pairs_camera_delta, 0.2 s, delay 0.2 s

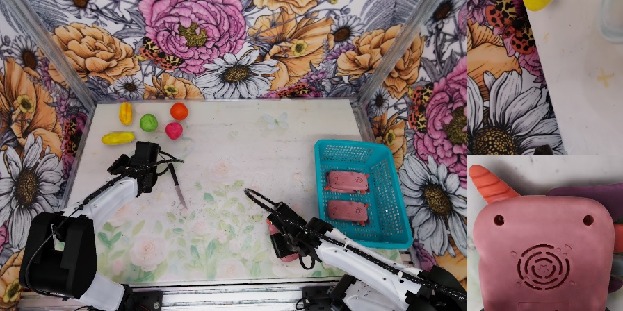R 164 275 789, -6 37 93, 95 -26 16, 67. L -382 42 807, -77 -11 62, 42 64 64, 0. Camera 843, 1 -48 -88

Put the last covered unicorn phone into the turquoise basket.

R: position x=+2 y=-13 z=-29 rotation rx=-0.5 ry=+1.7 rz=+2.3 grip=-40 | L: position x=+0 y=+0 z=+0 rotation rx=-0.1 ry=+0.0 rz=+0.0
